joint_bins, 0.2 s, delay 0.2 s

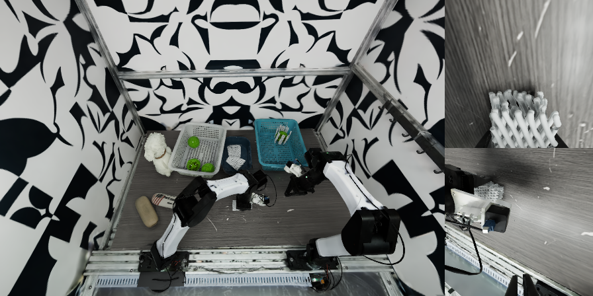R joints 1 83 70 -82 -30 -8, 222 -216 164, -7 50 -87, 12 -86 -50, 7. L joints -54 125 94 -57 0 40, 235 -35 16, 0 0 -100, -100 8 0, 41. Camera -127 63 907, 63 0 -78, -1 -100 0

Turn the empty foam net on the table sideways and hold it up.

128 128 128 128 128 128 0 129 121 136 115 129 129 113
